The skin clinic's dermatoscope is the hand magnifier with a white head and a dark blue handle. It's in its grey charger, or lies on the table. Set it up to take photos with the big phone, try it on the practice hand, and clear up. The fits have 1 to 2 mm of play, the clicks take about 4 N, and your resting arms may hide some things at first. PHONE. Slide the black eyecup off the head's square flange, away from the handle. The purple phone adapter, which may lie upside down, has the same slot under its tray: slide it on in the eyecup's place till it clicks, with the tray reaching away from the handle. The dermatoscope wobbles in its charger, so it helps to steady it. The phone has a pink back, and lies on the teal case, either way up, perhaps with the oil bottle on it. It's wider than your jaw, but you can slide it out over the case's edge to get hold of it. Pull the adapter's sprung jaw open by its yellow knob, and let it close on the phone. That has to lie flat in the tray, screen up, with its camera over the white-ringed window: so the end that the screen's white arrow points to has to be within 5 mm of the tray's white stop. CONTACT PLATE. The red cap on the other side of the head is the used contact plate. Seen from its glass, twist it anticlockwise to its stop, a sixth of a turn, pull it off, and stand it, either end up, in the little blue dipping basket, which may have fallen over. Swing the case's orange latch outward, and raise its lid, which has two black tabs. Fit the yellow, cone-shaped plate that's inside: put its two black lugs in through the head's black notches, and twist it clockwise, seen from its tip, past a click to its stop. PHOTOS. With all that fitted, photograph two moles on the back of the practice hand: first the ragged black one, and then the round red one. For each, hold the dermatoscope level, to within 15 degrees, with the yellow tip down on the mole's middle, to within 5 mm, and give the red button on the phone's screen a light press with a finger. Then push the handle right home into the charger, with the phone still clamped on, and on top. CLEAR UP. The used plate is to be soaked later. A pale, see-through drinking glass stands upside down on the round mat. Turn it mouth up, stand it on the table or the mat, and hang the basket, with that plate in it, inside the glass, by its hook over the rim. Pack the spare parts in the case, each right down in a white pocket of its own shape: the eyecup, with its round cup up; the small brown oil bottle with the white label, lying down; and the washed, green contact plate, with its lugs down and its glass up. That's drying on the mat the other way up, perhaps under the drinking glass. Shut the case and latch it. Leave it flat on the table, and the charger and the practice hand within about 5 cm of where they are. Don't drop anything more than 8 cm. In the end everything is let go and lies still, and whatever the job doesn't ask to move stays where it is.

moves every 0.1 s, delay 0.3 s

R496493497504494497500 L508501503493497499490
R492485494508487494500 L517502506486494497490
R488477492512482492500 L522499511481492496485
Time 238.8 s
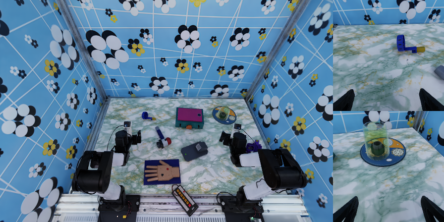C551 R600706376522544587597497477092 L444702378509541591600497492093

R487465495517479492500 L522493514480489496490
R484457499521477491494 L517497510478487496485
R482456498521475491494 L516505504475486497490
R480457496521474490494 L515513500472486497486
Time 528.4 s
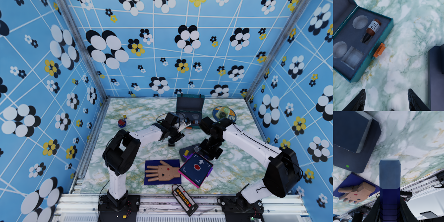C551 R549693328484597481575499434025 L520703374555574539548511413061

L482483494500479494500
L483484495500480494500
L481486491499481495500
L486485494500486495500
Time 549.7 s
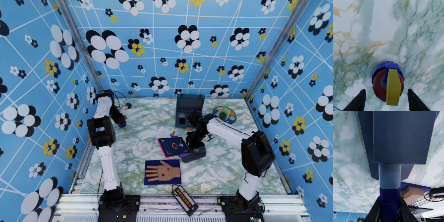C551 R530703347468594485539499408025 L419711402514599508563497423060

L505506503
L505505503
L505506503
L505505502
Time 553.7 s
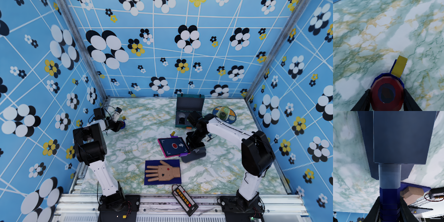C551 R530703347468594485539499408025 L418712399529572562589504454045

L502473515517495494490
L502475516513498497490
L502478516511500499490
L502479515510501500490
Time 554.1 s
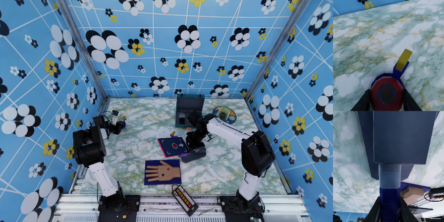C551 R530703347468594485539499408025 L418713399528558576594499466045

L501480513509501501490
L500479511508501501490
L499478510508502502490
L499479510507502502490
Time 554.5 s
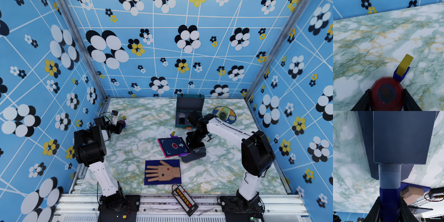C551 R530703347468594485539499408025 L419712400528555579595497469045

L499479510507502502490
L499480510507502502490
L499480509507502502490
L499482508506501501490
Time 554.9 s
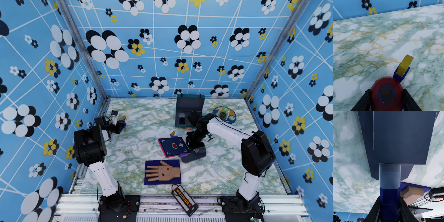C551 R530703347468594485539499408025 L419712400528554579595497469045

L499484507505501501490
L499487505504501501490
L499490503
L500493501
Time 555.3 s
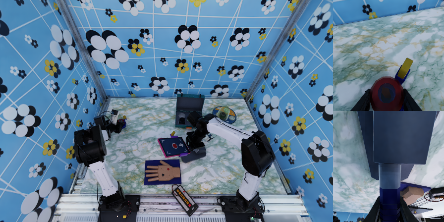C551 R530703347468594485539499408025 L419710402528552581595499468045

L499496500
hold
hold
hold
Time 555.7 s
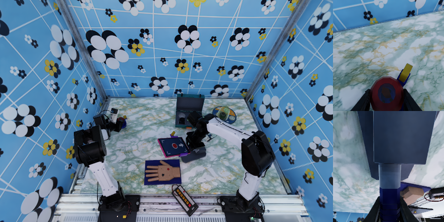C551 R530703347468594485539499408025 L419708403529549582594500467045

hold
L500502497
L501502495
L502503493
L503504491
L503507491
L503510490
L503514491
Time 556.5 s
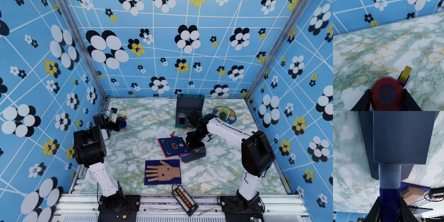C551 R530703347468594485539499408025 L419706403528548583594501467045

L503517492
L503518492
L503520492
L503525492497500500490
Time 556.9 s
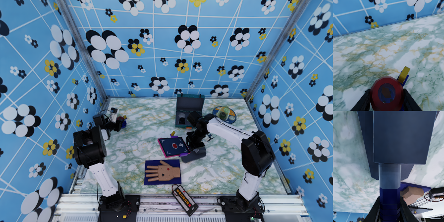C551 R530703347468594485539499408025 L419705403528548583594502467045

L503527491496500499490
L503527491495500499490
L502528491494500499490
L503528490494500498490
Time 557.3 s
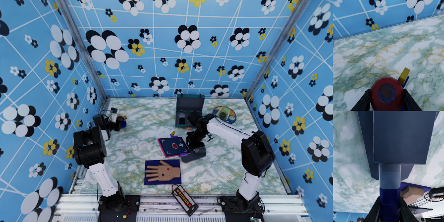C551 R530703347468594485539499408025 L419705403528546585594504467045

L503528491494500498490
L503528490494500498490
L503525491494500498490
L502514494496500499490
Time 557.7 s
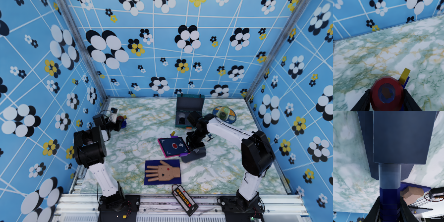C551 R530703347468594485539499408025 L419705403528545585594505467045

L500503499
hold
hold
L500502500
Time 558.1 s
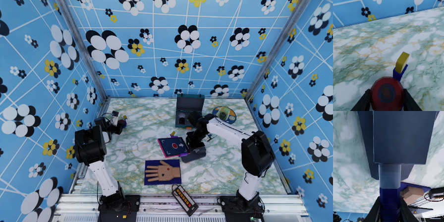C551 R530703347468594485539499408025 L420712401529549582594501467045

L500505500
L500507500
L500509500
L499506500
L499504500
L500504499
L500504499
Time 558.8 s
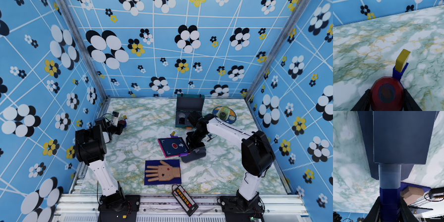C551 R530703347468594485539499408025 L420713401529549582594501466045

L500504499500500500515
L500504499500500500515
L500504499499500500514
L501502499
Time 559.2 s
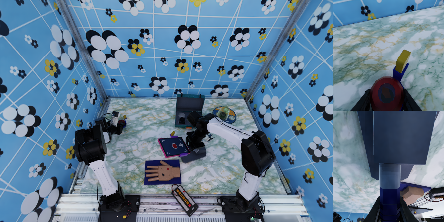C551 R530703347468594485539499408025 L420713401529549582594501466045

hold
hold
hold
hold
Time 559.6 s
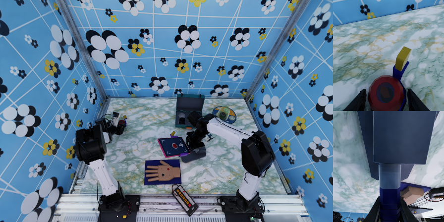C551 R530703347468594485539499408025 L420714401529549582594501466059

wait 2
R492493497 L498490494
R484486494 L496480489
R480483492503494496490 L495471484
R476482491508488493490 L493461483
R477487490510484490490 L495469488
R482494490511483486490 L500483491
R488499493510484485490 L510489482499506500493
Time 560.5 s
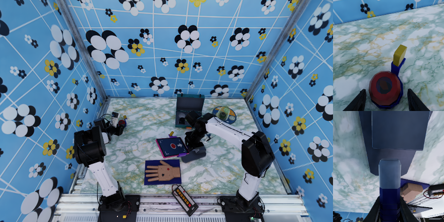C551 R527700345470594486541499409025 L419710398528550582594501467059

R490503497509485486490 L516485471499510502493
R492506498508486486490 L521475463501514504495
R495507500506490489490 L515474474503511503500
R493505500507490490490 L517477473502513503491
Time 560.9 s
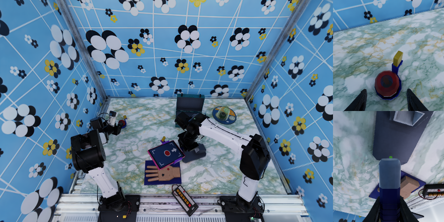C551 R520694341481598492556505417025 L419706394529550581594502465055

R492504499507489489490 L520483468500514503492
R489504499508487488490 L524483459499516504495
R490505500506489491490 L519484468500513503500
R492506499506489490490 L520484468500513503491
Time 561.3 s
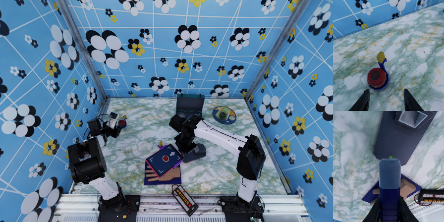C551 R519693340490599497565504424025 L423698386535550579589508455046

R493505499507489489490 L521488464499514502492
R489504499509487488490 L525486457499516503495
R490505499507490490490 L520487466499513501500
R493510500506492491490 L522488465499514501491
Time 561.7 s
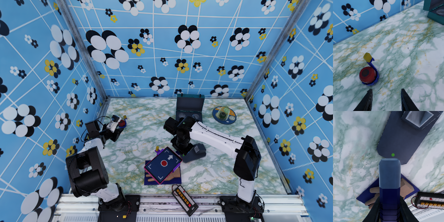C551 R516692338497600502573504431025 L428693378542551575582513445038

R497514503505494492490 L524490461497515501492
R496517504505494492490 L527486456498517502495
R496517503504495493490 L522487465499513501500
R496520502503496494490 L523486464499514501491
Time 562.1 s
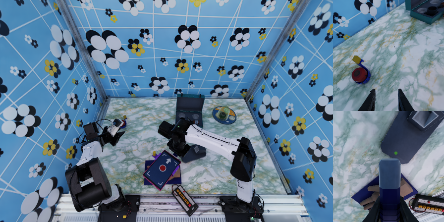C551 R513692336502600508579503438025 L433689368548553570574518435030

R496523503503497495490 L524486463499515501491
R497526504502497496490 L527481457499517502495
R496522504502497496490 L521481468500513501500
R495518504502498497490 L522480467500514501491
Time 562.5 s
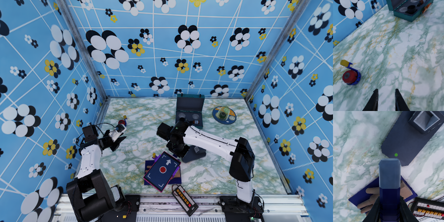C551 R513693336505599510581502441025 L439686358554556563564521426022

R495514504502498497490 L525482464499515501491
R496513503502498497490 L529480460499517501495
R497513503502498496490 L532477457500519501495
R497513503502498496490 L534478455500520501495
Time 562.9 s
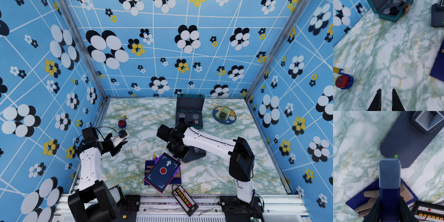C551 R513696336505599510581501441025 L444683349558559556552525419013

R497512502502498496490 L534480456499519501500
R498508501 L536481456498519501496
R499502501 L536480457498519502500
L532483460497517502500
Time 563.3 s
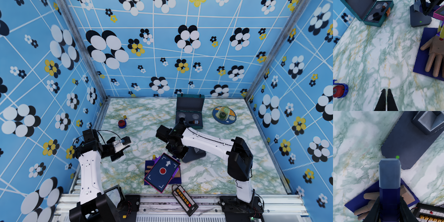C551 R513698337507599511581500442025 L451678339563562546536529412003

L531485461496516504500
L532487462496516505500
L528488466496514505500
L527488469495512506500
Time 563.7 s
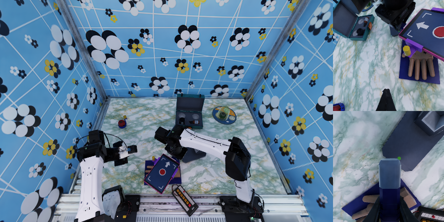C551 R512700337509599512582500443025 L460673329569563536518533407000

L528488472495511507500
L525490477495509506500
L525489484497508506500
L528488489498507507500
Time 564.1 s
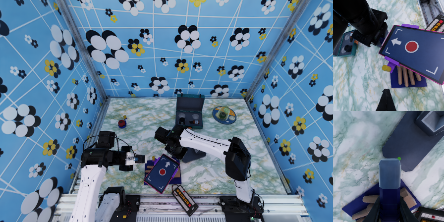C551 R512700337509599512582500443025 L472670318571567520493536407000

L526488492499507506500
L530490498500507506500
L530493502501506507500
L529493502502506506500
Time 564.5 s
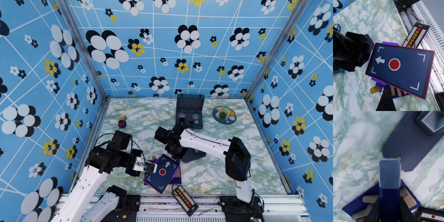C551 R512700337509599512582500443025 L483667309569572504472533410000

L518502505502501503500
L506509508502496501500
L500513506502496500500
L499512503500496500500
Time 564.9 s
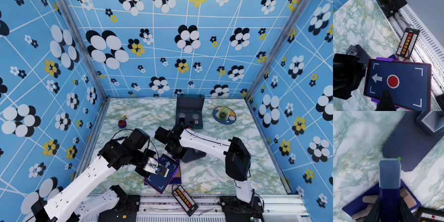C551 R512700337509599512582500443025 L493667307564577494457529414000

L499510503500497500500
L500507503501497499500
L499508502
L499508501
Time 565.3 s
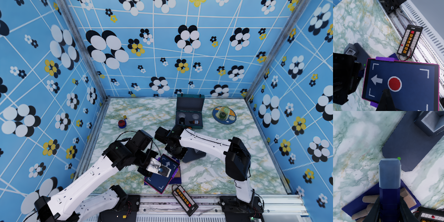C551 R512700337509599512582500443025 L494672308563578495458529414000

L499508502
L499508502
L499508502
L499505501
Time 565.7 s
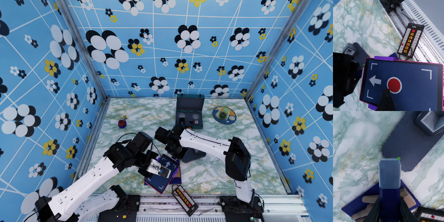C551 R513700337509599512582499443025 L494674308563577496458530414000

L499502501
hold
L499499501
L498500501499497500500
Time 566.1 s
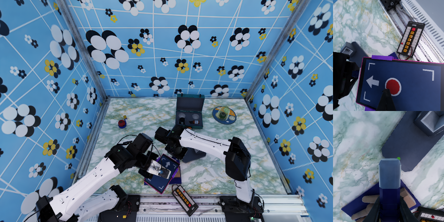C551 R513700337509599512582499443025 L494677308564577496458530414000

hold
hold
hold
hold
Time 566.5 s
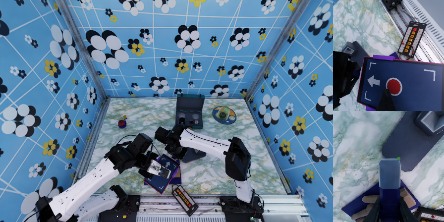C551 R512700337509599512582499443025 L494677309564577497459531414000

R500502500 L500504500
R500504500 L501508499
R500506500 L502511499
R500507500 L504510500
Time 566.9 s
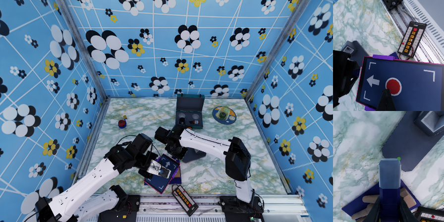C551 R512700337509599512582500443025 L494677309564577497460530413000

R500508500 L504506501
R500509500 L504505501
R500511500 L503505501
R500513500 L503507500
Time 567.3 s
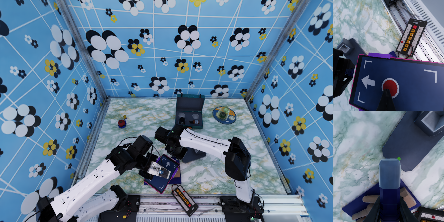C551 R512700337509599512582500443025 L493681308563578497461529412000

R500514500 L503507500
R501513499 L503504500
R501512499 L503500500
R501510499 L503498500
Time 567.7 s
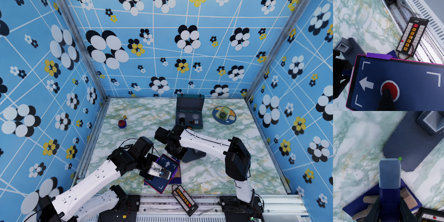C551 R512700337508599513582500443025 L494683309563577498461529412000

R501509499 L502498500
R501509499 L502499499
R501509499 L501499499
R501508499
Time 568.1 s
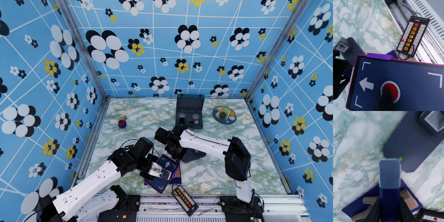C551 R512701337508599513582501443025 L494684309563577498461529412000

R500506500
R500504500
hold
hold
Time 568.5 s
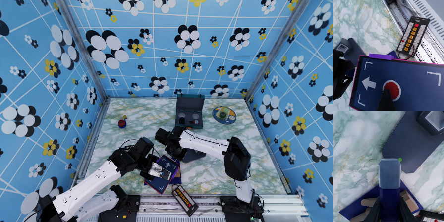C551 R512703337509599512582500443025 L494684309564577498461530413000

hold
L501502500
R499502500 L502506499
L502508499
L502510499
L501505501
L502505502
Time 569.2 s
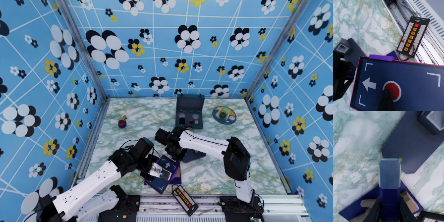C551 R512703337509599512582500443025 L495685308564577498461530413000

L502506502
L501506501
L500504501
L500501502
